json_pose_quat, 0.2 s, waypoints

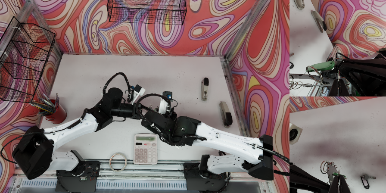R 211 -68 239, 79 14 -60, 2 -98 -20, 2. L 203 -39 225, 2 -98 -22, -38 -21 90, 2. Camera -123 -5 932, 50 0 -87, 1 -100 1
{"right": {"position": [0.211, -0.068, 0.239], "rotation": [0.095, -0.894, 0.036, -0.436], "gripper": 0.002}, "left": {"position": [0.203, -0.039, 0.225], "rotation": [0.611, 0.768, -0.147, 0.129], "gripper": 0.002}}

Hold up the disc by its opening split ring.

{"right": {"position": [0.212, -0.070, 0.238], "rotation": [0.089, -0.893, 0.038, -0.440], "gripper": 0.000}, "left": {"position": [0.205, -0.035, 0.224], "rotation": [0.612, 0.767, -0.146, 0.123], "gripper": 0.000}}
